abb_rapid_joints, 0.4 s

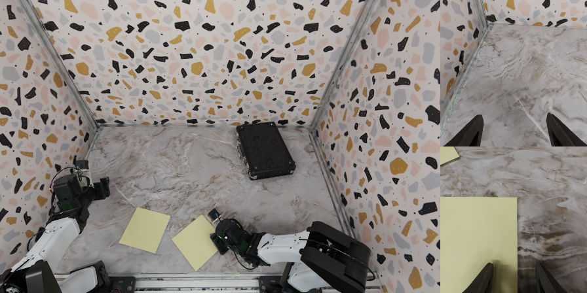R joints 59 80 18 14 12 13, 184 -65 17, 52 46 -72, 67 -74 1, 45. L joints 17 63 27 5 8 6, 329 384 135, 85 12 -52, 14 -99 0, 70. Camera -125 -54 887, 64 -2 -77, -1 -100 2
T_ROB_R: MoveAbsJ [58.9,79.8,17.8,13.8,11.8,12.6], vmax, fine, tool0;
T_ROB_R: g_MoveTo 44.8;
T_ROB_L: MoveAbsJ [17.2,63.0,26.8,4.8,7.8,6.0], vmax, fine, tool0;
T_ROB_L: g_MoveTo 70.0;

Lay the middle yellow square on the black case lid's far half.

T_ROB_R: MoveAbsJ [58.6,82.8,15.8,19.6,11.5,12.4], vmax, fine, tool0;
T_ROB_R: g_MoveTo 15.4;
